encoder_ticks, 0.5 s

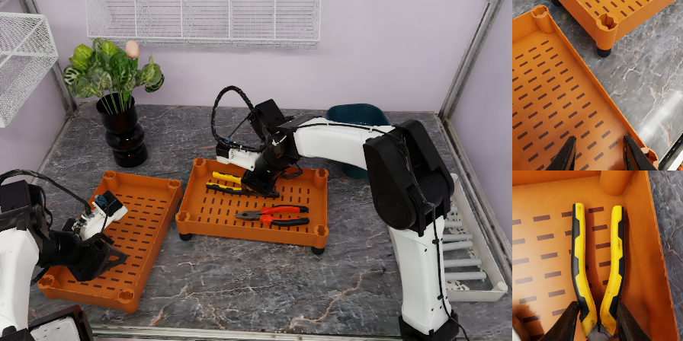R joints 36 116 88 -36 -12 -34, 379 5 69, 24 41 -88, 94 -33 10, 35. L joints 23 45 32 -59 38 62, 175 264 104, 45 -47 -76, -72 -70 1, 39. Camera -249 -4 768, 69 -1 -72, 0 -100 1
2454,3369,3045,1643,1913,1655,35,2310,2561,2413,1373,2477,2756,39

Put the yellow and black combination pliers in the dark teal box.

2454,3352,3097,1585,1911,1645,0,2310,2561,2413,1373,2477,2756,40
